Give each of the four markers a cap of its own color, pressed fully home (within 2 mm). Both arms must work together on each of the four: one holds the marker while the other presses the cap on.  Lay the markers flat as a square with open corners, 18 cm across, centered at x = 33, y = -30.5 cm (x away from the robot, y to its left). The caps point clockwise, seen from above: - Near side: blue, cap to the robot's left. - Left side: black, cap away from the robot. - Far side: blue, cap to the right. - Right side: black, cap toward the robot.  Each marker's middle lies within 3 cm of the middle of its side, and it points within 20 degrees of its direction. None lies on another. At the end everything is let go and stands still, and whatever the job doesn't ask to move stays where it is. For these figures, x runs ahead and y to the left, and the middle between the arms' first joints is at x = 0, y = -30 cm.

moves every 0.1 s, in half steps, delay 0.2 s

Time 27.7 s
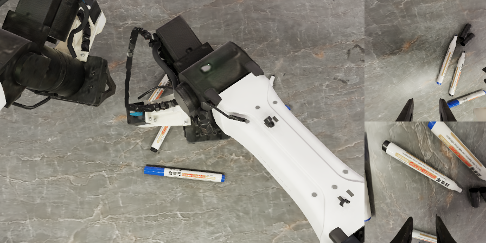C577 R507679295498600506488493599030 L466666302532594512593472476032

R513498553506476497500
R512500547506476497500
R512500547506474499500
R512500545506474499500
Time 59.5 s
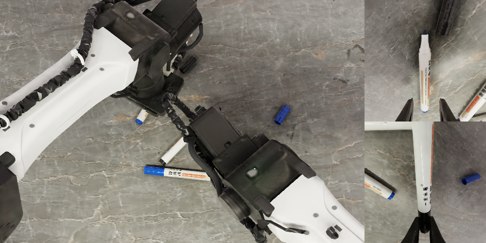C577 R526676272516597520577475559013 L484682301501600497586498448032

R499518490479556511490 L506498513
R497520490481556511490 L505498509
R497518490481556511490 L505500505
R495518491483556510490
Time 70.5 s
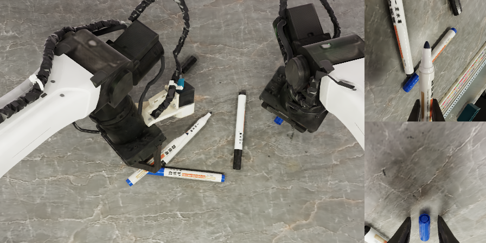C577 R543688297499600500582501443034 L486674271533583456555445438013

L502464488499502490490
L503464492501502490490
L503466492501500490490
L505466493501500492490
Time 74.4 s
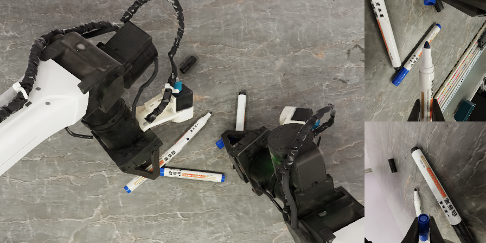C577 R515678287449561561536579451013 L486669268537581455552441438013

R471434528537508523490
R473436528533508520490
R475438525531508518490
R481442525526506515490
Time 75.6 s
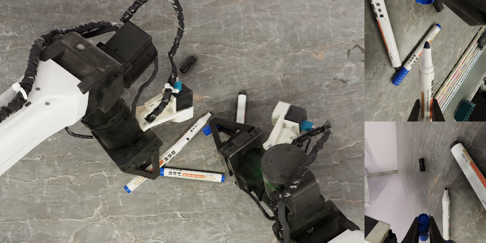C577 R511672290447545572526589463013 L486669268537581455552441438013

R497480506506500503490
R499488504
R498492502
R498492502
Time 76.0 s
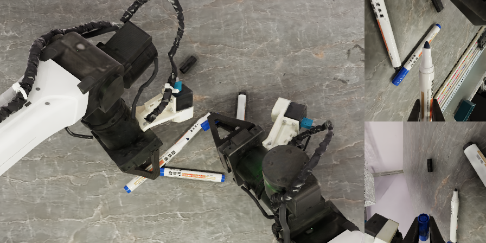C577 R510669291447542574524591466013 L486669268537581455552441438013

R498492502
R498492502
R498494502
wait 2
R502504498
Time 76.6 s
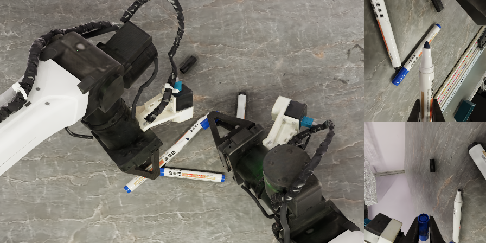C577 R510668291446540574524591467013 L486669268537581455552441438013

R502504498
R500504498
hold
R495504495
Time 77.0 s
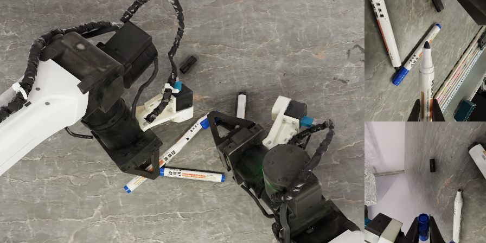C577 R510668291447541574524591467013 L486669268537581455552441438013

R491504491
R491504491502498498490
R493504491
R493506493
R493504493
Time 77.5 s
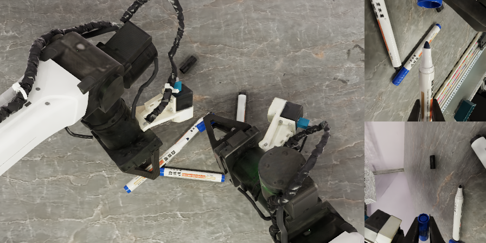C577 R508668290446541573525591467013 L486669269537581455552441438013

R495504493
R499504496
R502504498
R504504499
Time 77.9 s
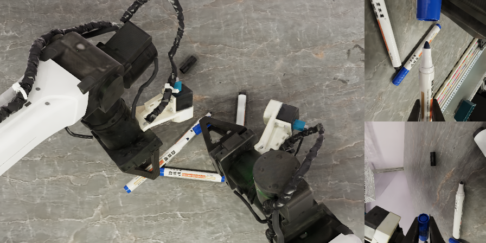C577 R507668289446541573526591468013 L486669269537581455552441438013

R504504499
R502504498
R502504498
R502504498
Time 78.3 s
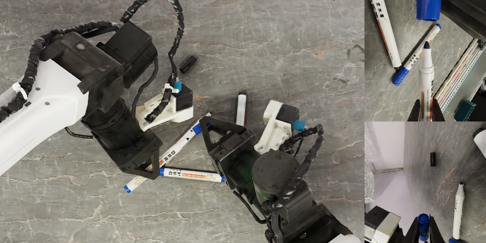C577 R507668289446541574526591468013 L486669269537581455552441438013

R502506498
R502506498
R502506498
R500504500
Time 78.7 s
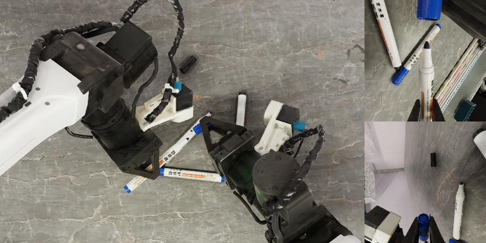C577 R507668289446541574525591468013 L486669269537581455552441438013

R500504500
hold
hold
hold
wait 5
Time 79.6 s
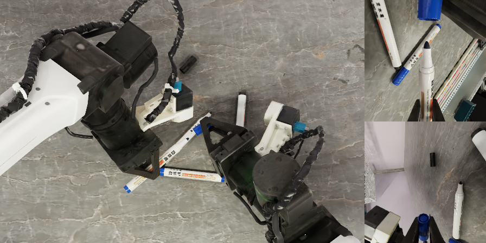C577 R507669289446541574525591468013 L486669269537581455552441438013

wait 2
R494500497500496500490
R489500491
R482500488500494500490
R480500484500492500490
R482500486500492500490
R482498488500492500490
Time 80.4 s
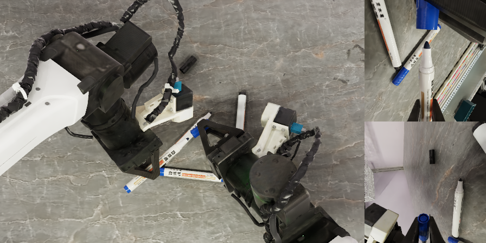C577 R505669287445541572526591468013 L486669269537581455552441438013

R480498484500496500490
R475496481
R475498479
R482498484
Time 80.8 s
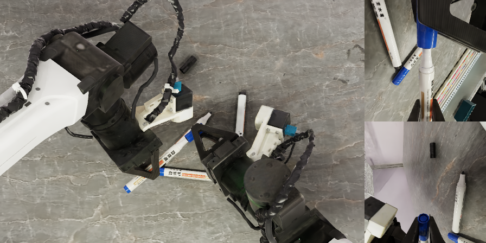C577 R502669285442541571527591469013 L486669268537581455552441438013

R471496476500492502490 L516494514503498492490
R464498468498482502490 L529492524508498485490
R464496468499480504490 L532492526510496485490
R457496461497474504490 L541488535514496480490
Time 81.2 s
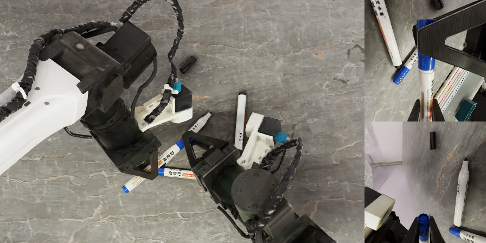C577 R500669283443541571526591468013 L485669268536581454551442437013

R447496452497468506490 L550484542517496476490
R442496445495464507490 L555482547518496471490
R438496442495462507490 L559480551520496469490
R435496438495460509490 L562478554522496467490
R431496432493456509490 L566476558524496467490
R430496430493454509490 L569476562526496464490
R426496425491452509490 L573474565527496462490
